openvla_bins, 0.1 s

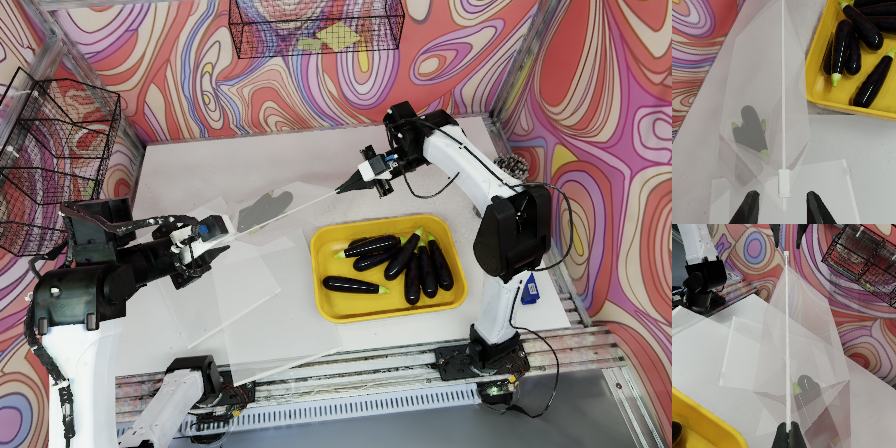R 13 -71 731, -90 44 3, -44 -90 2, 2. L -206 31 630, 55 -20 81, 45 89 -8, 24. Camera 865, -3 -50 -86

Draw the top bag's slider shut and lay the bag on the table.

128 127 129 137 125 131 0 126 127 124 129 128 127 69
